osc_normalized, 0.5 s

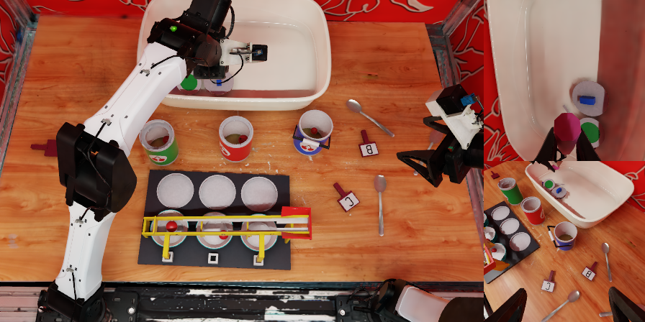R 278 -302 262, 49 59 -64, 76 -64 -2, 81. L 522 49 151, 52 -22 -83, -85 -1 -53, 16. Camera -12 18 860, 38 -3 -93, 1 -100 3

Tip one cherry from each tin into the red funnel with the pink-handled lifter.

[0.000, 0.000, 0.000, 0.000, 0.000, 0.000, -0.88, 0.058, 0.013, -0.145, 0.006, -0.004, -0.006, 1.00]
